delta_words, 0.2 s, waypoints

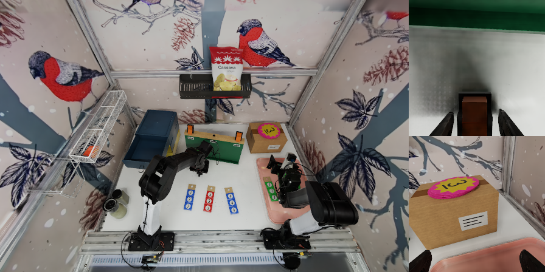R 409 772 482, 19 15 97, 97 9 -21, 96. L -29 878 480, 5 97 25, 99 -1 -16, 45. Camera 899, -1 77 64, 100 1 0

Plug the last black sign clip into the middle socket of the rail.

R right 0 L left 2 down 3 near 1 tipaway 0 open 1
